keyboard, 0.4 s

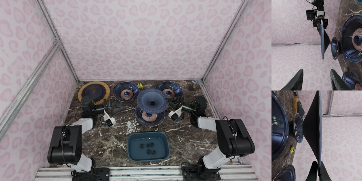R 203 690 494, -89 3 45, -2 -100 3, 2. L -88 669 436, 98 0 19, 0 100 0, 49. Camera 906, 0 77 64, 100 0 0

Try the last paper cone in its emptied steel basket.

R> a38 r8 s28 q8 j1 x2
